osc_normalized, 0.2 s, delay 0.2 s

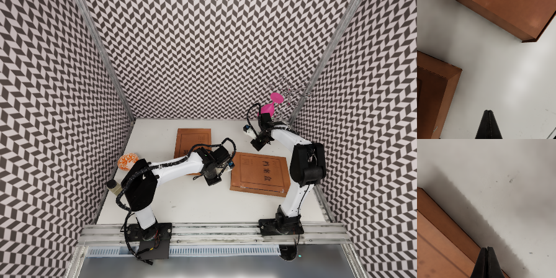R 413 -250 102, 30 9 -95, 67 -73 15, 0. L 210 8 110, 17 -16 -97, -93 -35 -10, 0. Camera -172 59 889, 63 -4 -78, -4 -100 2

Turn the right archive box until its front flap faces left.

[-0.006, -0.177, -0.007, -0.051, 0.023, 0.048, 1.00, -0.066, -0.171, -0.002, 0.039, -0.039, -0.132, 1.00]
